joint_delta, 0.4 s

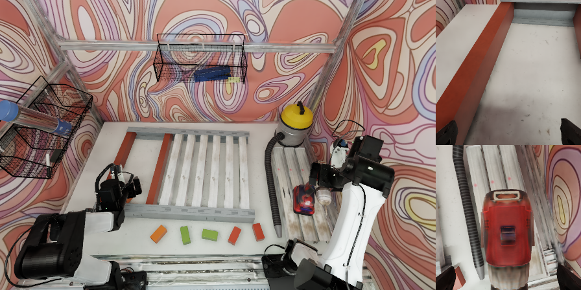R joints -35 60 81 -82 -7 -14, 185 -410 283, 46 -16 -87, -34 -94 0, 94. L joints -2 88 21 41 -7 -1, 377 313 74, 89 10 -45, 9 -100 -3, 94. Camera -118 -16 872, 63 -8 -77, -12 -99 1

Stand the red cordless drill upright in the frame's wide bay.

R510507411615496494500
